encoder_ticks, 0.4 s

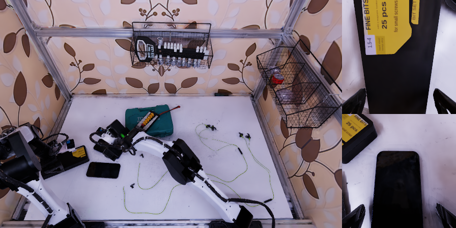R joints 54 153 129 -28 -7 -11, 368 236 24, 26 57 -78, 92 -39 2, 93. L joints 35 110 71 -54 11 98, 288 463 37, 8 -18 -98, -90 -45 1, 92. Camera -145 -45 895, 64 -1 -77, -1 -100 1
2658,3792,3519,1730,1964,1921,93,2441,3294,2850,1436,2178,3162,92

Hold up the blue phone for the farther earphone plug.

2662,3801,3496,1771,1961,1930,93,2439,3325,2830,1482,2179,3160,93
